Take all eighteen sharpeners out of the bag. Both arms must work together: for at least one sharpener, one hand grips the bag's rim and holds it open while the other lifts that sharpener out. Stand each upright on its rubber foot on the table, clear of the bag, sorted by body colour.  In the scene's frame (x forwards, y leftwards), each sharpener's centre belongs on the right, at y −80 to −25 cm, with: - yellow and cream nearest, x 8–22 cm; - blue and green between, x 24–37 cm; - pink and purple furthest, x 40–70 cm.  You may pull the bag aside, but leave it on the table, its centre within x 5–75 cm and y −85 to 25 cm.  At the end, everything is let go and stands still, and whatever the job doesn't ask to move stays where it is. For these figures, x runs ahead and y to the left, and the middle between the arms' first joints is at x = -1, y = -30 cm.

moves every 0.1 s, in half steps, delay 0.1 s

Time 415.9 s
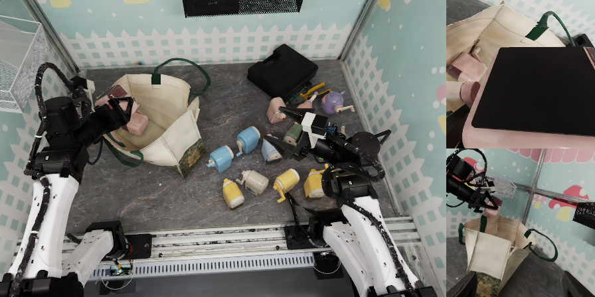C561 R529635344411488545546473584075 L432649370528537588584445497077

R514482509512514501500 L604360576553486417490
R512484507508512502500 L615358553551492415490
R510484505508510502500 L620366533545496412490
R508488502506506502500 L622374509539500412490
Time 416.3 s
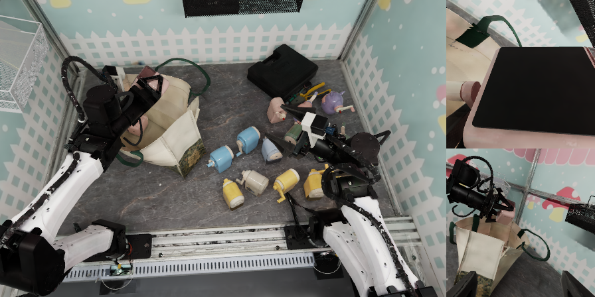C561 R530635345414487548550471581075 L455645383538520590560421492077

R504490500504504500500 L623376493533504410490
R502494500 L620382473529508409490
R502496500 L614386460523510409490
L609390442519512409490
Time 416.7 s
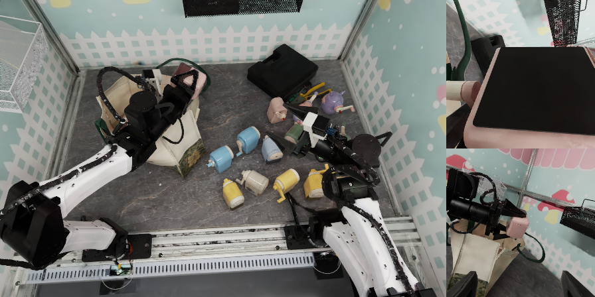C561 R531634346415485550552469579075 L482643383550503587529405487077

L604392432513514409490
L595396421509514410490
L585398417505516410490
L567398418503514416490
